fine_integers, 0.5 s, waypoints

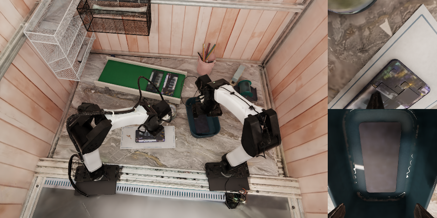R 246 -213 98, -1 0 -100, 7 -100 0, 86. L 202 36 27, 6 -7 -100, -75 -66 0, 1. Camera -151 0 942, 46 -2 -89, -3 -100 0
24644,-21320,9825,31360,1027,-211,8615,20164,3638,2654,28245,-12717,1267,126

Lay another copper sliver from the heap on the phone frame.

24733,-21275,9867,31339,1053,-215,8700,19940,3598,3261,28266,-12497,1378,0
